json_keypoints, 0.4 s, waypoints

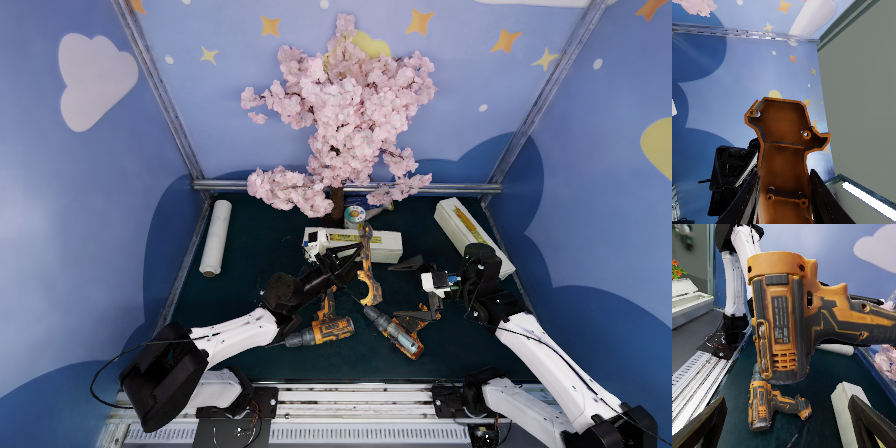R 181 -84 282, -1 99 -11, 95 5 31, 95. L 245 1 340, 43 -82 38, -15 35 92, 40. Camera -124 64 882, 64 -1 -77, 0 -100 1
{"right": {"points": [182.6, -202.8, 294.6, 126.3, -86.2, 263.7, 235.7, -80.9, 299.6]}, "left": {"points": [193.5, 99.9, 294.6, 239.9, 11.8, 368.1, 249.2, -9.1, 312.6]}}

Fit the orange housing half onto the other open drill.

{"right": {"points": [184.4, -182.6, 297.0, 130.4, -64.4, 266.8, 240.5, -61.8, 304.8]}, "left": {"points": [193.5, 100.1, 294.2, 240.7, 10.1, 362.6, 248.3, -7.1, 317.0]}}
